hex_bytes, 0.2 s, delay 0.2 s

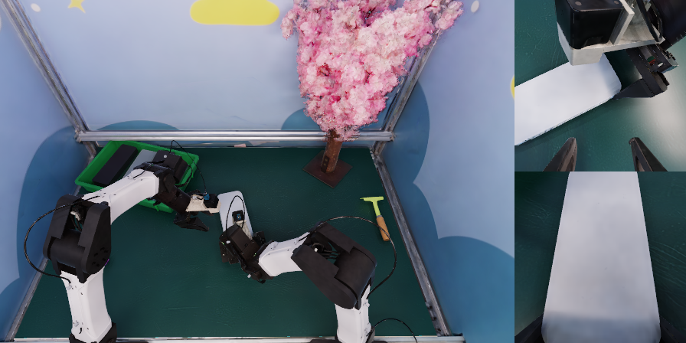R -40 874 449, -19 70 68, 97 1 26, 89. L -138 793 472, 64 77 -10, -19 3 -98, 51. Camera 891, 1 76 65, 100 -2 0

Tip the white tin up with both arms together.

7848AD7AE93C7DB6A32AF84C76984D71B7E7928747
